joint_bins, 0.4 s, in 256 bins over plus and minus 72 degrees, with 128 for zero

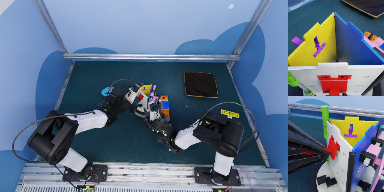R joints 62 107 32 63 36 7, 297 17 118, 90 40 -17, 40 -92 -1, 30. L joints -30 88 37 23 11 9, 352 71 127, 66 -59 -46, -68 -73 -4, 9. Camera -123 27 847, 57 2 -82, 2 -100 0

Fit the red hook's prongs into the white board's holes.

128 128 128 128 128 128 82 129 136 119 157 130 125 0
